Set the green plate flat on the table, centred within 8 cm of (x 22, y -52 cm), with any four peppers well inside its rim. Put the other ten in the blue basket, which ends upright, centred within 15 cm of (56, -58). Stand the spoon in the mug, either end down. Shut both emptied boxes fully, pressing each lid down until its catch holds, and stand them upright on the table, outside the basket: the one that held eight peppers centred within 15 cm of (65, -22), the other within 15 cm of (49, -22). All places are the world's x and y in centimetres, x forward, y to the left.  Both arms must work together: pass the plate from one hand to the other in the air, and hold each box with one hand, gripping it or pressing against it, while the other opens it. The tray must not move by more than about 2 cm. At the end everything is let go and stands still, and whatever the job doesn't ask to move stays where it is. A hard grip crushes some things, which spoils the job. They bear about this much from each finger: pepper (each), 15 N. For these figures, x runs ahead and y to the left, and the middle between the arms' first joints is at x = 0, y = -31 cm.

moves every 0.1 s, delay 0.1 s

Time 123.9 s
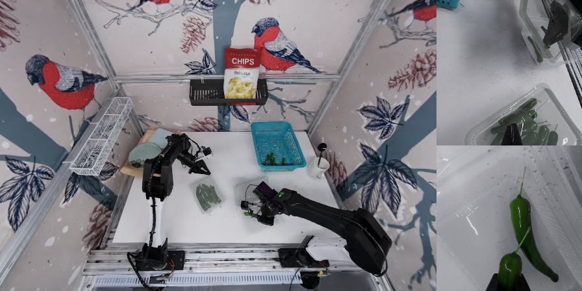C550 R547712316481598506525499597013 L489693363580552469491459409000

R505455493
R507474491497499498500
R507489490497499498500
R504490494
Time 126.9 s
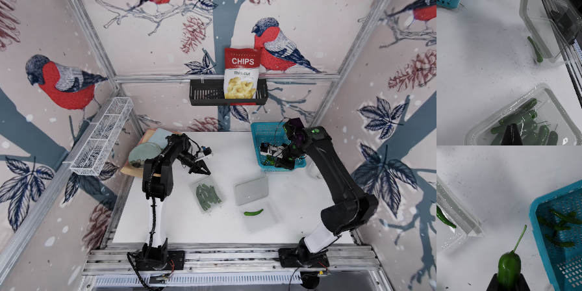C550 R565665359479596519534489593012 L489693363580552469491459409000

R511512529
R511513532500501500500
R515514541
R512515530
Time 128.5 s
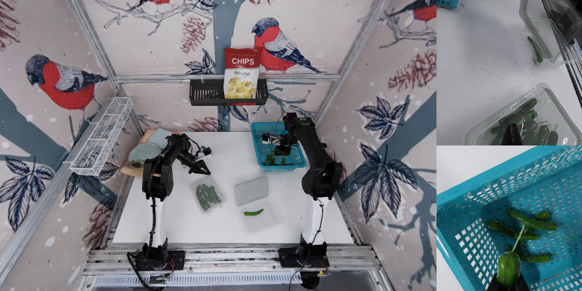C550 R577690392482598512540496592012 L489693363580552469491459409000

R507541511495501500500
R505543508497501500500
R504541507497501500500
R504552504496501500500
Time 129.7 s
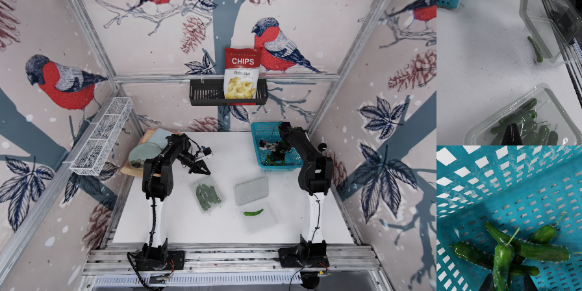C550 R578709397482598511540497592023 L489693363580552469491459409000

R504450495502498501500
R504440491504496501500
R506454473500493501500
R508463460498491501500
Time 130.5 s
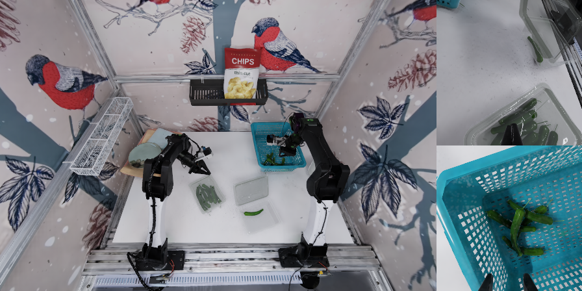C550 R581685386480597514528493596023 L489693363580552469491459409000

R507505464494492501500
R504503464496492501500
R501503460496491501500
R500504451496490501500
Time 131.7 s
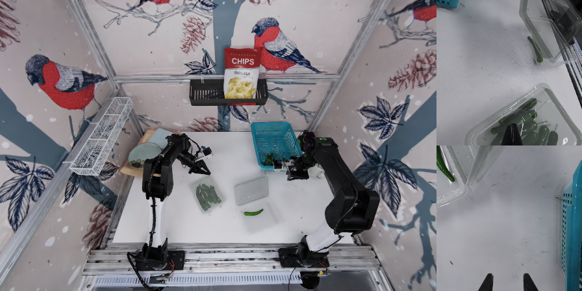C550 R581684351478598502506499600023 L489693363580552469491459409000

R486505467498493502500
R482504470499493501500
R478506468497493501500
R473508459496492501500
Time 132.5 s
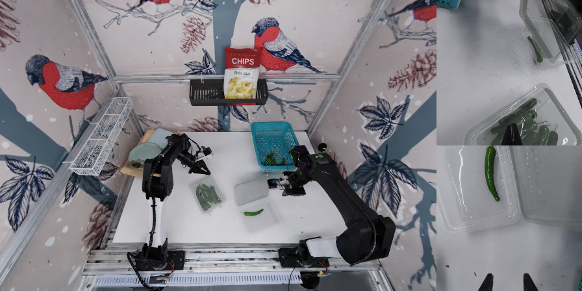C550 R569684331477597500486497599023 L489693363580552469491459409000

R480507471496497501500
R486513478496499501500
R490518483495500500500
R491521485495500500500
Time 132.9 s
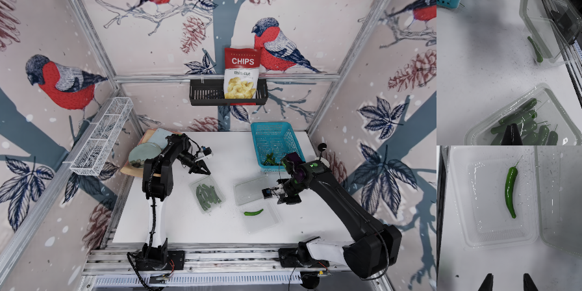C550 R563685324476597498481497598023 L489693363580552469491459409000

R491518488497500500500
R492516490
R494514491
R495513492498501500500
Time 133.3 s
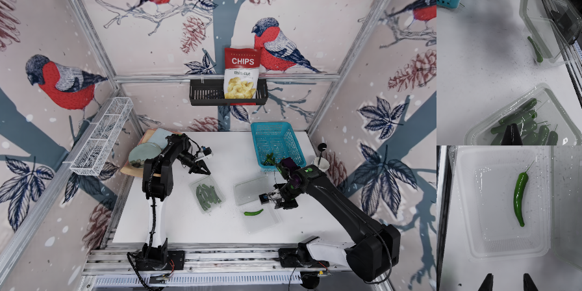C550 R561689321476597496479498598023 L489693363580552469491459409000

R495513492
R495513492497500500500
R496513492
R498510493
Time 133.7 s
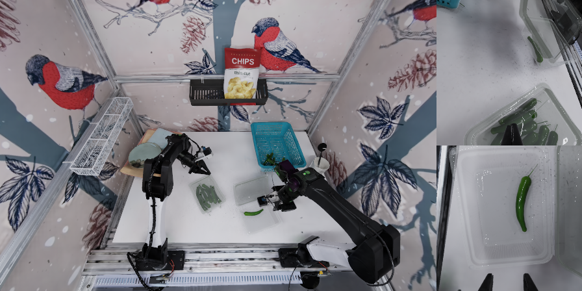C550 R559691319476597496478498597023 L489693363580552469491459409000

R499508494
R499507495
R499507494
R499507494
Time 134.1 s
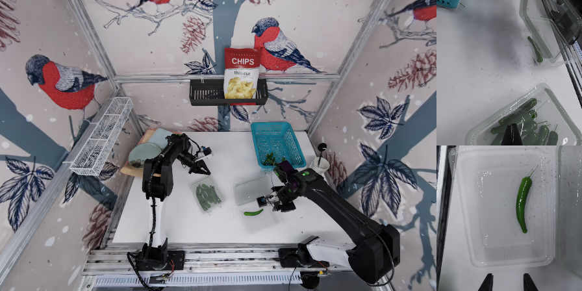C550 R559691319476597496478498597023 L489693363580552469491459409000

R500506495
R500503497
R500502499
hold
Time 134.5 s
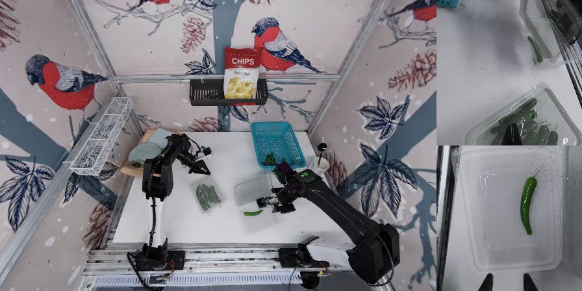C550 R559693318476597494478500598023 L489693363580552469491459409000

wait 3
R490511502503501500500
R480522504506502501500
R473528507509503501500
R472529515512505502500
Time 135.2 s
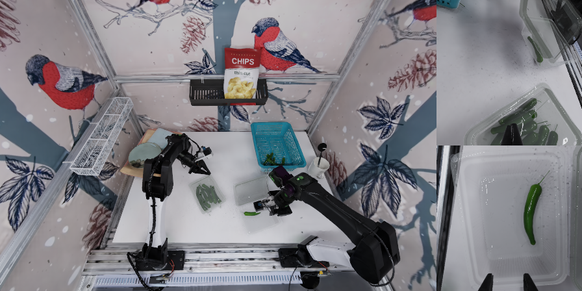C550 R554699315476597494477500597023 L489693363580552469491459409000

R472526520514507502500
R474525522513507502500
R479519521511506502500
R486518520509506502500
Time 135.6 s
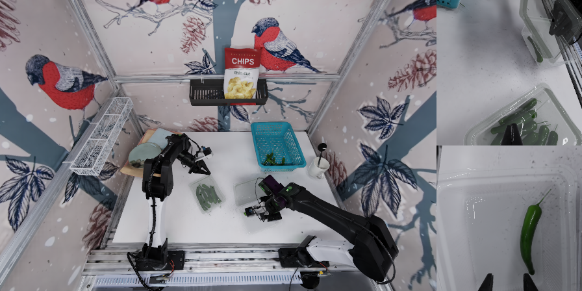C550 R548707316474597502479493597023 L489693363580552469491459409000

R491516517507505501500
R494516514505503500500
R495513512505502500500
R496511511505502500500
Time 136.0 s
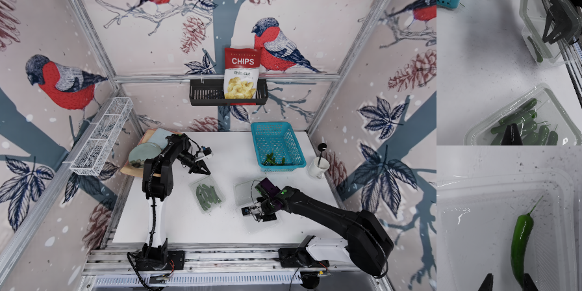C550 R545713319473596506483489598023 L489693363580552469491459409000

R497510510504501499500
R497510509503501499500
R498511509503501499500
R499510507503501499500
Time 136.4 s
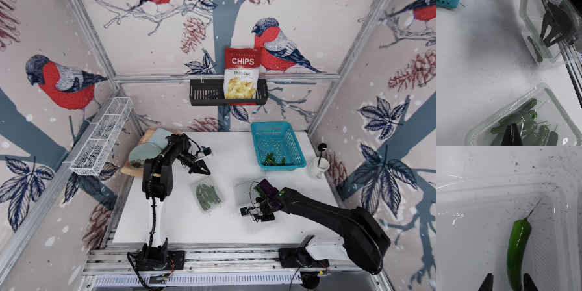C550 R544716320472596507483488598023 L489693363580552469491459409000

R499507507503501499500
R499504507503501499500
R499502507503501499500
R500502505503501498500
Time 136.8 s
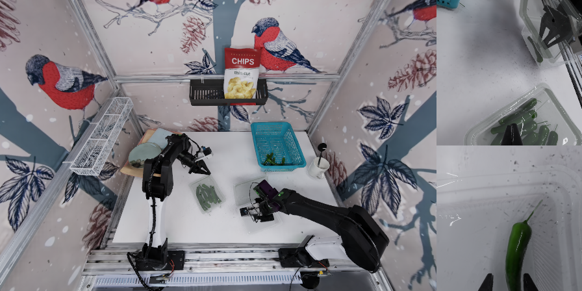C550 R544717320472596508484487598023 L489693363580552469491459409000

R501503505502501498500
R501503505
R502502504
R501501503
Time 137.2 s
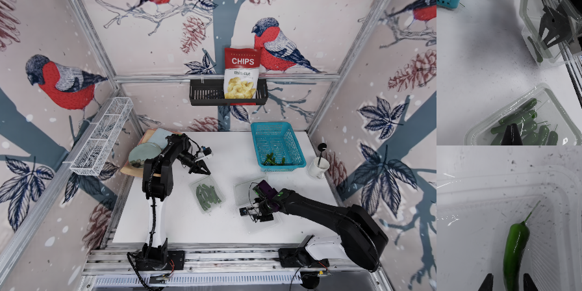C550 R544717321473596509484486598023 L489693363580552469491459409000

R501500502
hold
hold
R500505501
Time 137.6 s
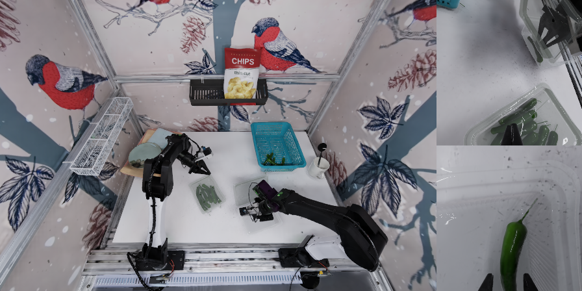C550 R544717322473596510484485598023 L489693363580552469491459409000

R500510502
R500514502
R499515502
R498509503501499501495
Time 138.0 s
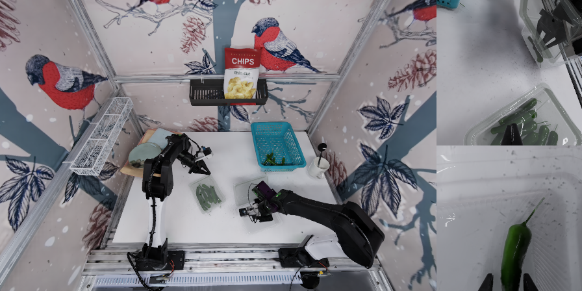C550 R544720321474596510484486598023 L489693363580552469491459409000

R499506502501499501495
R502506500500499499495
R503506498499499499495
R504506498499499498495
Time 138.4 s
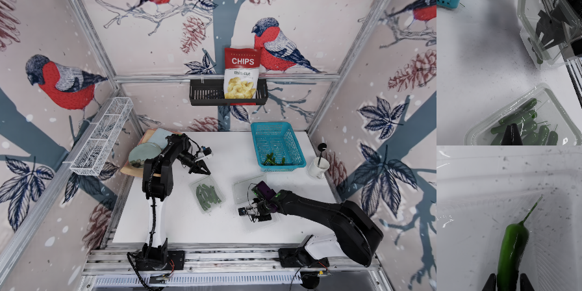C550 R543721323472595511484484597016 L489693363580552469491459409000

R504506498499500498495
R504506498499500498495
R504506498499500498495
R504506497499499498509
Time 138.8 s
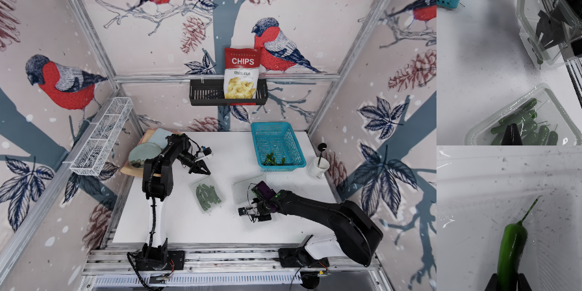C550 R543721323472595512484483597014 L489693363580552469491459409000

R504505497
R505505497
R505506497
R505506497
R505505497
R505505497
R505506497
R505505497
R505505497
R505492495
R505479494
R505464494
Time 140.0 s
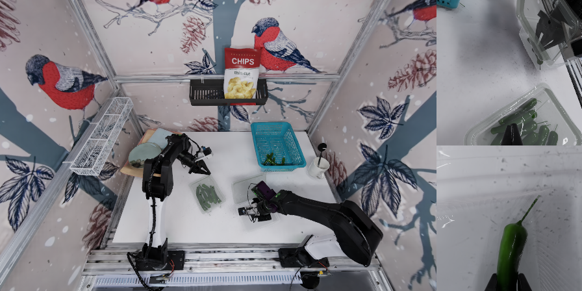C550 R543721322473596511484484597014 L489693363580552469491459409000

R502449497
R499437500
R500435498
R503454494
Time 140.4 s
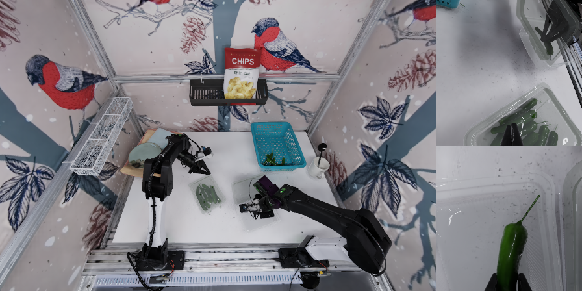C550 R543708323473595512484483597014 L489693363580552469491459409000

R505474491497500499500
R506489490497500498500
R503490493
R500489497
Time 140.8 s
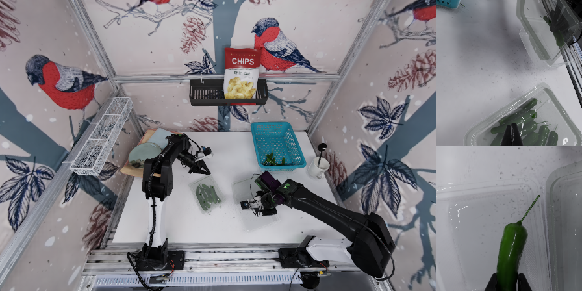C550 R544701322475596510484486598014 L489693363580552469491459409000

R498488499
R497488500
R496490501502499502500
R498495501
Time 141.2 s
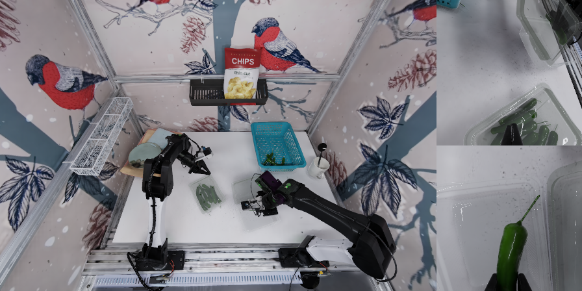C550 R545699321475596510484486598014 L489693363580552469491459409000

hold
hold
hold
R502488509 L513500498503503498500
R506476517501500501500 L526500497507506497500
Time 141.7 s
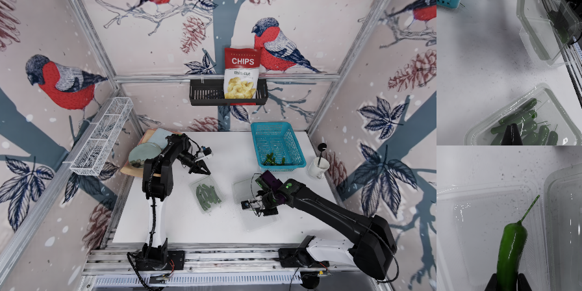C550 R544698321474596510484485598014 L489693363580552469491459409000

R509466523 L537500496510509495500
R509478516 L532500497509507495500
R510482511498498498500 L532498499509506494500
R512482511497497498500 L533498501510506493500
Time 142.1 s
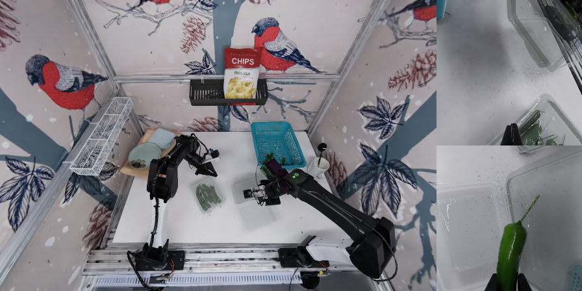C550 R545687329472595516486480597014 L498694361578553466482466408000

R513474517498498499500 L538498501512507492500
R510480514 L532497500510506493500
R510482512498497499500 L534497501510507493500
R511481512497497499500 L536496502510507492500
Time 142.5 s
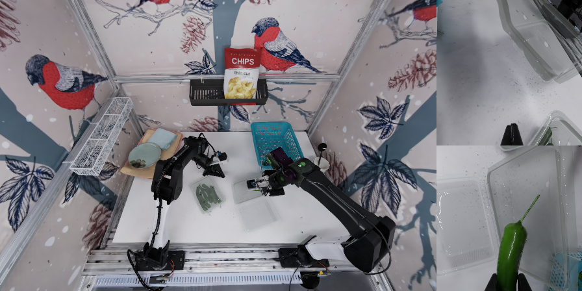C550 R548678335472594518486478596014 L508694359577553464473476407000

R512474518497498499500 L540496504512508492500
R509481513498498499500 L533499504509506493500
R510486514497498499500 L535502502509507493500
R513488517497497499500 L537502502509507493500
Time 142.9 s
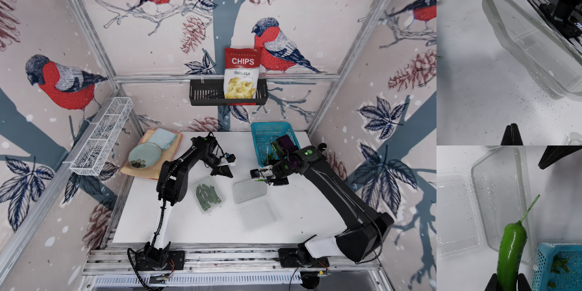C550 R551668342472594520485475596014 L519693358576553462463488408000

R516484527498498500500 L542501503511508492500
R511489520 L533501503509506493500
R511498521499497500500 L521501503505503494500
R513504525500497500500 L509501505502501496500
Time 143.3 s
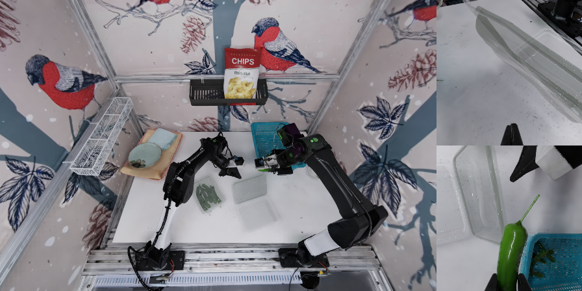C550 R555662350471593522486473595014 L528693357576553461456498410000

R517505536501498501500 L504501507501499497500
R512505530 L504501507
R511505531503497501500 L503501506
R511505534504497502500 L503501505
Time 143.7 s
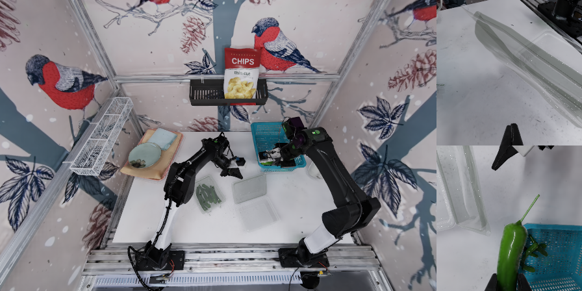C550 R559662359472593523486472595014 L529693358576552461455500411000

R515505543506498502500 L502500504
R512506536505498502500 L501499502
R511506536505498502500 L501498501
R511504539505497502500
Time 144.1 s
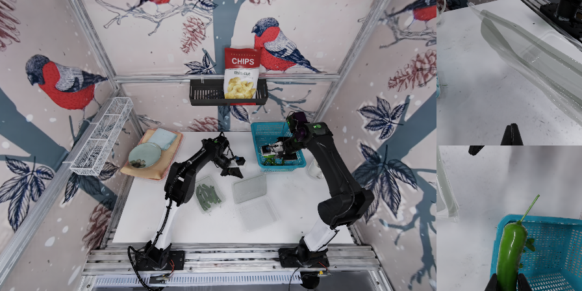C550 R564662369471592527486468594014 L530694359577551462456500410000

R515503547506498503500
R512506537505498502500
R512510534504498502500
R512511536504498502500
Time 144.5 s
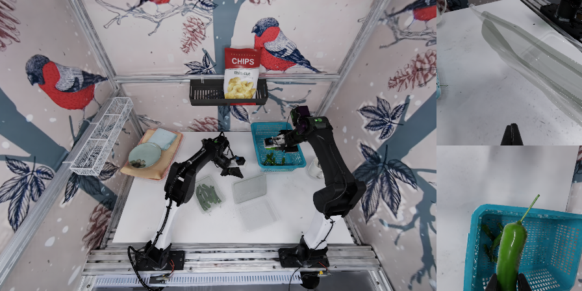C550 R568662381470590532486462592014 L530694359577551462456500410000

R515511546506498503500
R513512536504499502500
R512521531502498502500
R510527530502498502500
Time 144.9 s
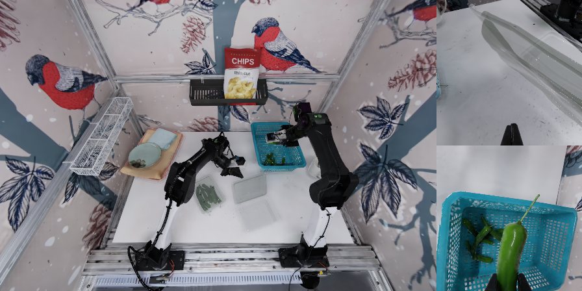C550 R572664391469588536486459590014 L530694359577551462456500410000

R512534535502498502500
R511529529
R510532528
R509533527
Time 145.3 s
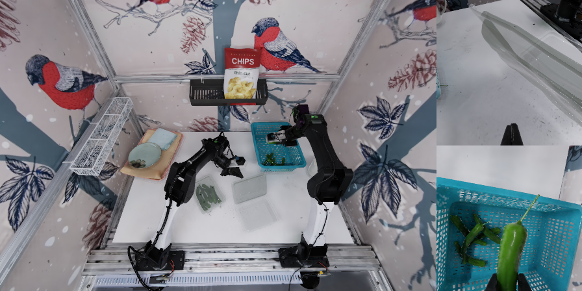C550 R575673398469588535485459590014 L530694359577551462456500410000

R511539530501499502500
R510537524
R511542523
R510540524
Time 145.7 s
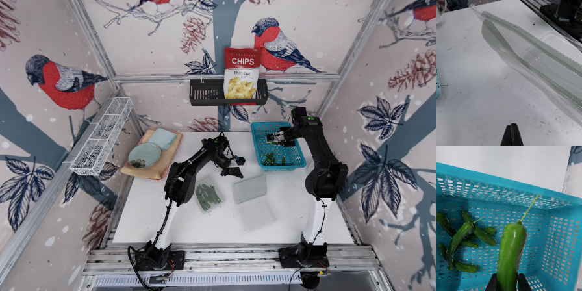C550 R577681404468588535485459590014 L530694359577551462456500410000

R511542527
R510537522
R511539522
R511539524500500501500
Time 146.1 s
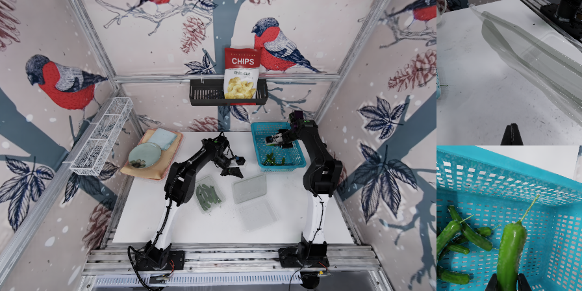C550 R579691410468588535485459590014 L530694359577551462456500410000

R512544527
R510538522
R509541514
R507542511
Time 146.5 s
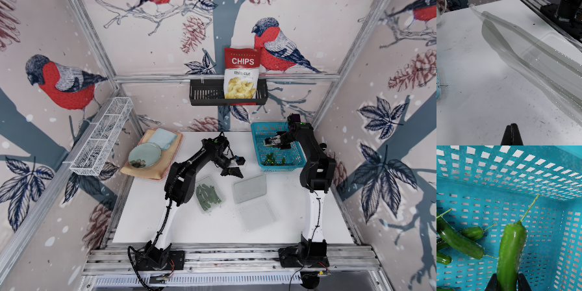C550 R581701416469589534485460590014 L530694359577551462456500410000

R507541510
R506553506
R506559504
R505552502
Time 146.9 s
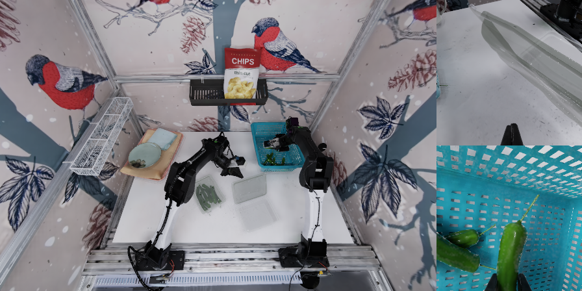C550 R582711418469588535485459590014 L530694359577551462456500410000

R505538502499499502514
R505523503500499502511
R504517502500500502505
R504517500
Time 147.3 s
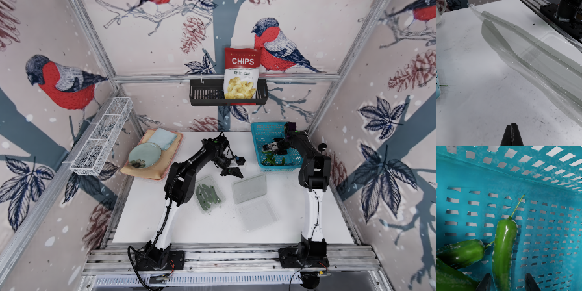C550 R582717419468588535485458590026 L530694359577551462456500410000

R504503494498500501495
R505489489498500501495
R505475485498500501495
R504474486498500501495
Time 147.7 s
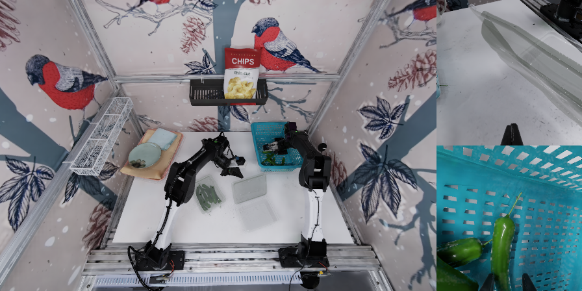C550 R582716418468588535485459590020 L530694359577551462456500410000

R504465479500499500495
R504463471501499500495
R505461463501499499495
R505468472501500499495
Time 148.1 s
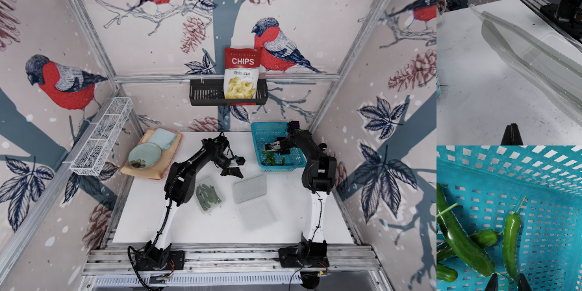C550 R583707411468589534484460590013 L530694359577551462456500410000

R505469474502500499495
R506473470501500499495
R507473462500500498495
R507475472
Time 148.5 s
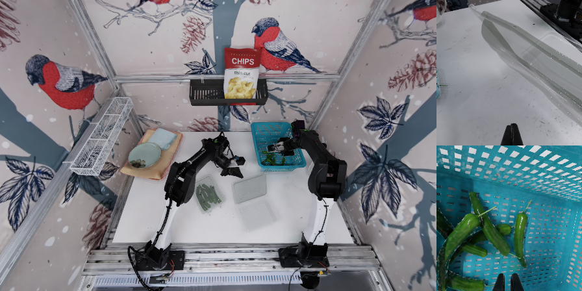C550 R583700404468588535484459590002 L530694359577551462456500410000

R507473472
R507475469501500498500
R507475460
R507479469500501497500
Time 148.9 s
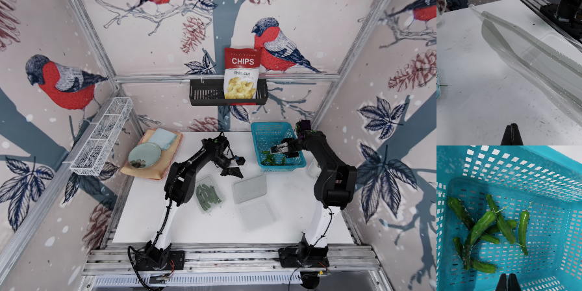C550 R584690394469588537483457589000 L530694359577551462456500410000

R504481466500501497500
R501488461500500497500
R500490453499500496500
R500490465500500497500
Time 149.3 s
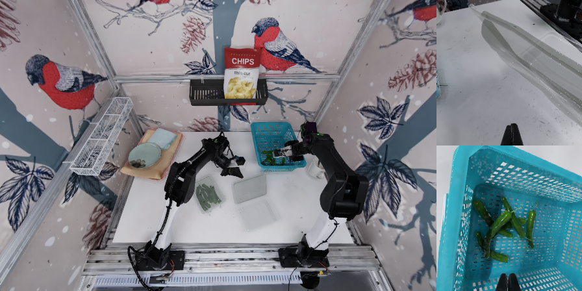C550 R584685383470588537483456588000 L530694359577551462456500410000

R498492466501500496500
R495499463500500496500
R492504454500500496500
R493499467501500497500
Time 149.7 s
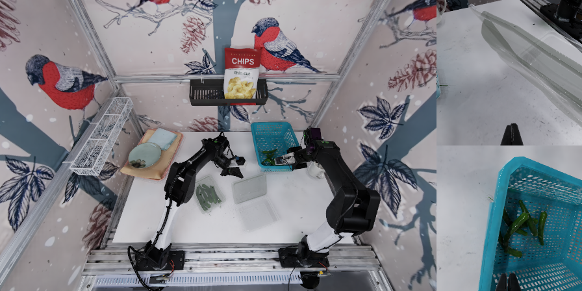C550 R583683373472588538481457588000 L530694359577551462456500410000

R493497469503501497500
R494499468502501497500
R491503457501501497500
R494500468501501497500
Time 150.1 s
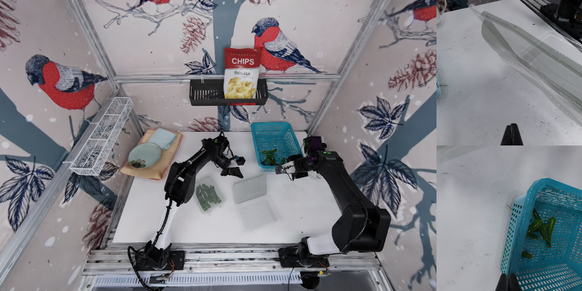C550 R580682361473588539479455587000 L530694359577551462456500410000

R494501468501502497500
R494503465500502497500
R492506455499502497500
R495503466500502497500
